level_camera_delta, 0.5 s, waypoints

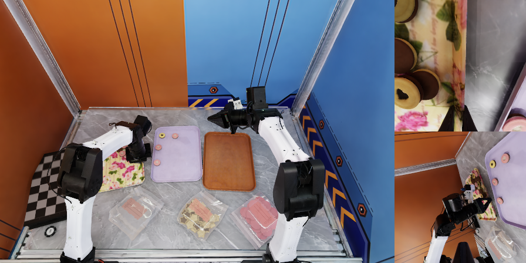R 49 622 586, -87 38 32, 32 92 -23, 0. L -251 861 555, -4 99 12, 97 1 23, 10. Camera 881, 0 77 64, 100 1 0

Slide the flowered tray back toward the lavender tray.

R500500500500500500500 L504502498499500500516
